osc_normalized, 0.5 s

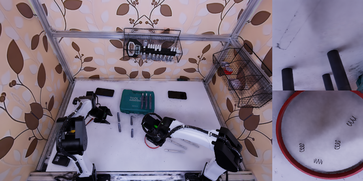R 198 -30 69, 10 12 -99, -51 -85 -15, 21. L 333 234 80, 6 -54 -84, 95 -23 22, 46. Camera -107 92 909, 63 -3 -77, -2 -100 3

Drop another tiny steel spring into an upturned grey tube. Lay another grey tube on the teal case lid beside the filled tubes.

[0.000, 0.000, 0.000, 0.000, 0.000, 0.000, 0.56, -0.134, 0.002, 0.007, -0.188, 0.167, 0.189, -0.01]
